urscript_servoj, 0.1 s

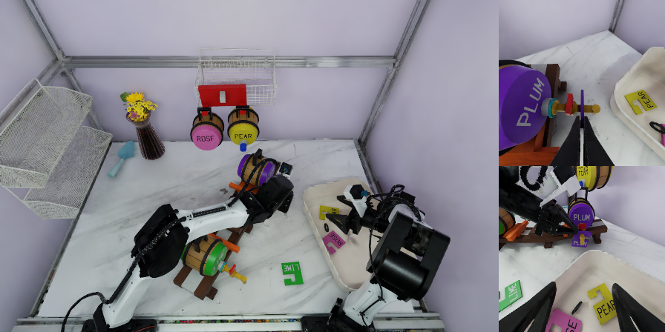R joints -35 95 54 -44 -70 -85, 320 -335 132, 57 75 -35, 79 -61 -1, 74. L joints -56 132 105 -12 -22 -16, 399 -174 115, 71 -39 -58, -49 -87 -1, 4. Camera -126 -55 884, 64 -1 -77, -2 -100 0
servoj([-0.6158, 1.6657, 0.9388, -0.7592, -1.2136, -1.4768]) # right
rq_move(58) # right
servoj([-0.9690, 2.3033, 1.8299, -0.2104, -0.3827, -0.2780]) # left
rq_move(244) # left

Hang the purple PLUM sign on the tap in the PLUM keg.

rq_move(56) # right
servoj([-0.9733, 2.3212, 1.8435, -0.1835, -0.3837, -0.2834]) # left
rq_move(255) # left
